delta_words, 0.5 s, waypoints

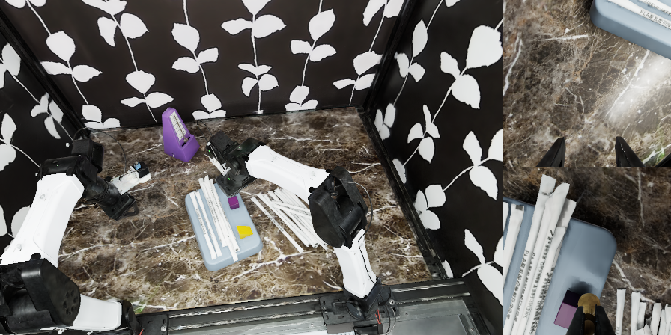R -80 769 466, -20 95 23, 77 0 64, 10. L -356 711 373, 18 97 18, 73 -1 -69, 43. Camera 879, -2 82 57, 100 3 0

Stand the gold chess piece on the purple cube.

R right 4 up 15 near 34 tipaway 3 cw 2 tipleft 2 close 10 L open 1
